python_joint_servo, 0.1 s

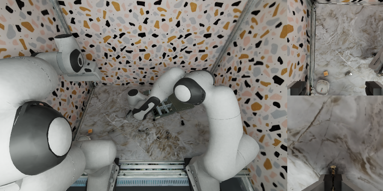R joints 27 43 18 -115 -29 152 55, 396 127 20, 1 -1 -100, 84 -54 1, 2. L joints 5 -27 8 -141 4 114 54, 390 406 383, -1 0 -100, 3 -100 0, 78. Camera -131 68 894, 65 -1 -76, 0 -100 1
right.servo_j([0.477, 0.742, 0.318, -2.000, -0.502, 2.658, 0.962])
right.gripper.move(0.002)
left.servo_j([0.091, -0.472, 0.147, -2.464, 0.071, 1.992, 0.949])
left.gripper.move(0.078)

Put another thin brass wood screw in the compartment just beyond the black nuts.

right.servo_j([0.291, 0.570, 0.410, -2.139, -0.452, 2.622, 0.766])
right.gripper.move(0.000)
